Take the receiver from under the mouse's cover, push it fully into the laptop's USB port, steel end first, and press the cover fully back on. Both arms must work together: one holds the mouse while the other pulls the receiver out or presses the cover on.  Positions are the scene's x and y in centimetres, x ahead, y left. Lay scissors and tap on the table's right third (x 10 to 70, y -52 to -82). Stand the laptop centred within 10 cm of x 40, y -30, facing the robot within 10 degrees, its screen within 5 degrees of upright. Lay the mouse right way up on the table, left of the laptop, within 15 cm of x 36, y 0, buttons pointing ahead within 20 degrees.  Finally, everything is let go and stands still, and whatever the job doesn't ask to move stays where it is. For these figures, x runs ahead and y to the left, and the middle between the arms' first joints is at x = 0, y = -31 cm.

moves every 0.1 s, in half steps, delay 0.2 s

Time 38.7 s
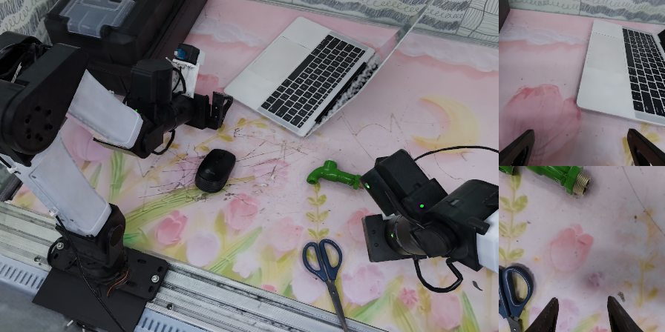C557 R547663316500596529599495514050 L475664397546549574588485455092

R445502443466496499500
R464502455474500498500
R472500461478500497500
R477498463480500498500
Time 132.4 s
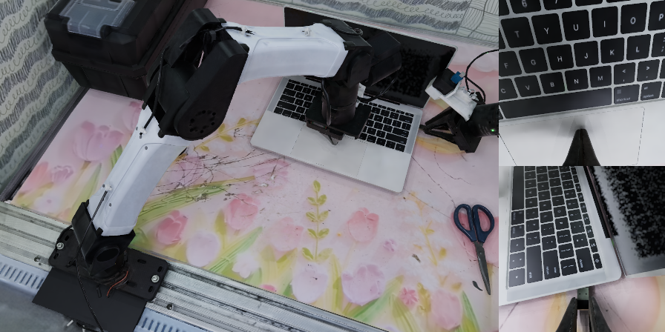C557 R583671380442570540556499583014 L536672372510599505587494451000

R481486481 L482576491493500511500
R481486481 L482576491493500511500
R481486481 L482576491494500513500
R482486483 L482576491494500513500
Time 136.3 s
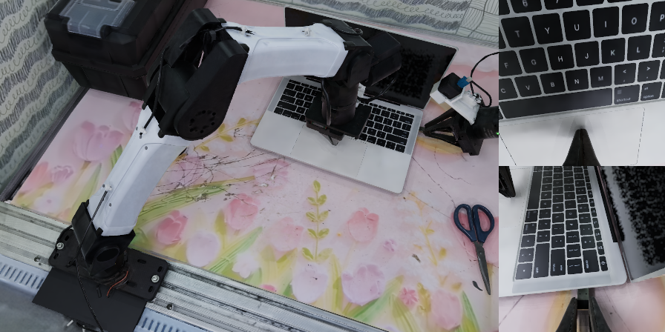C557 R582672379431563535546500589014 L536672372510599504587494451000

R458510514515482531490 L483576493496500512500
R456512515513486527490 L481576494496500512500
R453514516513488525490 L483576493496500512500
R453516516510488524490 L483576493496500512500
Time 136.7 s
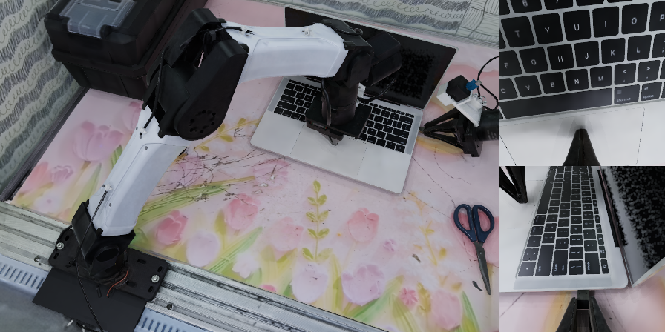C557 R582672380424555534541500591013 L536672372510599504587494451000

R453518516510488522490 L483576493496500512500
R456518513508488518490 L483576493496500512500
R460518512508490516490 L483576493496500512500
R460516512507490515490 L483576493496500512500
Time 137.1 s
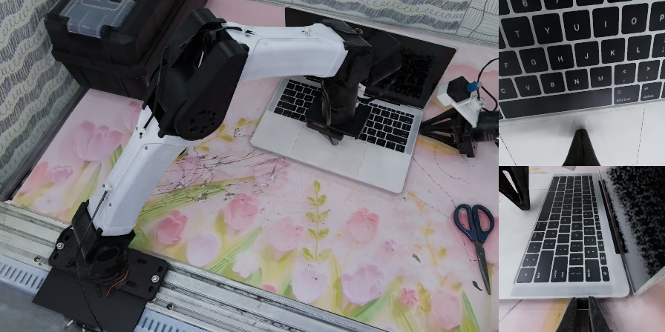C557 R580672380420550534540500592014 L536672372510599504587494451000

R461516511507490515490 L483576493496500512500
R461518511507490515490 L483576493496500512500
R461518511506490513490 L483576493496500512500
R461516511506490513490 L483576493496500512500
R461518511506490513490 L483576493496500512500
R471512508506492511490 L483576493496500512500
R482508504503496508490 L483576493496500512500
R492504501499498504490 L483576493496500512500
R503500497498500501490 L483576493496500512500
L483576493496500512500
L483576493496500512500
R501500497498500501514 L483576493496500512500
R501500497499500503509 L483576493496500512500
R501500497498500501506 L483576493496500512500
R508504504 L483576493496500512500
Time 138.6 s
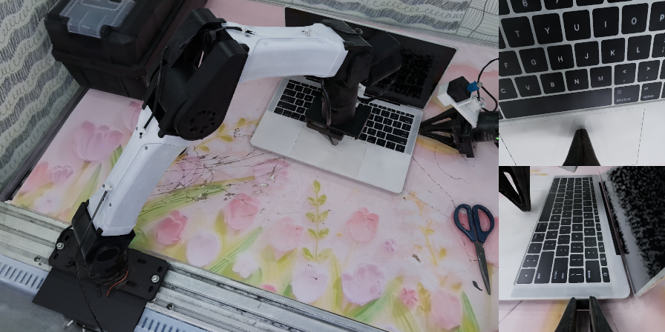C557 R579672380419549533539502592024 L536672372510599504587494451000

R508504504 L483576493496500512500
R508504504 L483576493496500512500
R507504502 L483576493496500512500
R513502500 L486556496496500512500
R518500498 L489536499496500512500
R531492492501502497513 L494512500496500512500
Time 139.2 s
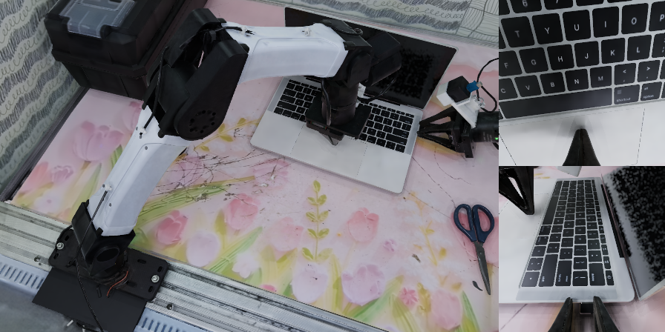C557 R579672380419548533539502592023 L536672372510599504587494451000

R542484488499502498513 L494490502495500510500
R554466486499502498508 L494458500496500508500
R569450485 L490430497
R574430481 L465420484498500505540
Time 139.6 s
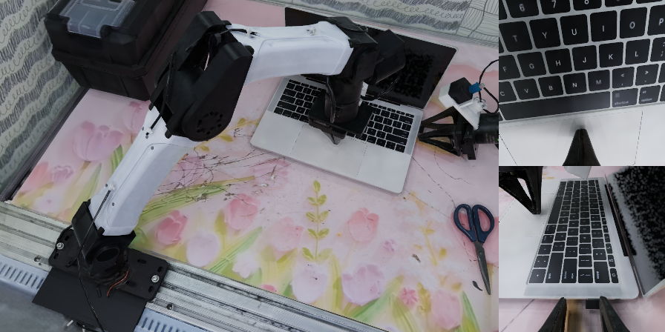C557 R581670378418548532538503592035 L538670373507600503587495451000

R574416477 L441422469498500507540
R553434482 L421428455498500507525
R532458487 L419426454
R513486489 L429436459
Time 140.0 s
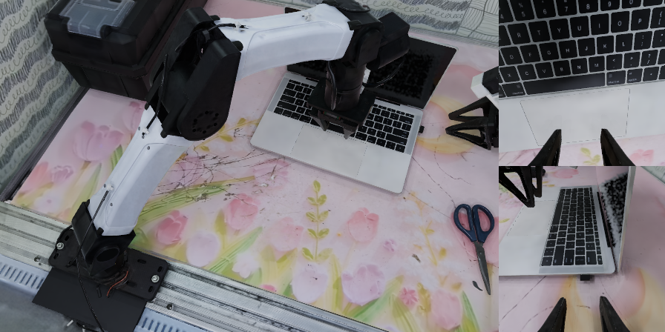C557 R592659376419548534540502592035 L532660370505600501587497451040

R509498495 L450458472
R511500501 L458472481
R512500504502500495500 L460480482
R512500504502500495500 L459480480
